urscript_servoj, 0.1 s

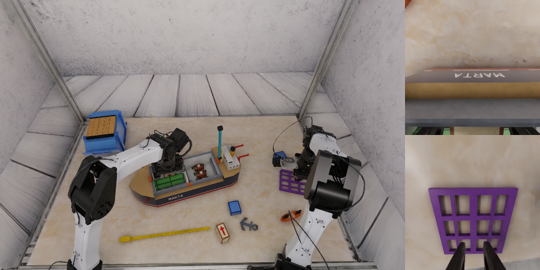R joints -21 114 85 -59 1 -96, 350 -442 48, 2 -1 -100, 96 -27 2, 24. L joints -35 119 94 -56 -12 -50, 378 83 63, 26 8 -96, 27 -96 -1, 69. Camera -136 -49 865, 66 -1 -75, -2 -100 -1
servoj([-0.3629, 1.9927, 1.4790, -1.0370, 0.0094, -1.6767]) # right
rq_move(190) # right
servoj([-0.6164, 2.0846, 1.6469, -0.9698, -0.2069, -0.8684]) # left
rq_move(66) # left

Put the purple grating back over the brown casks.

servoj([-0.3619, 2.0387, 1.4590, -0.9848, 0.0124, -1.6757]) # right
rq_move(191) # right
servoj([-0.6171, 2.0526, 1.7340, -1.0771, -0.2070, -0.8685]) # left
rq_move(64) # left
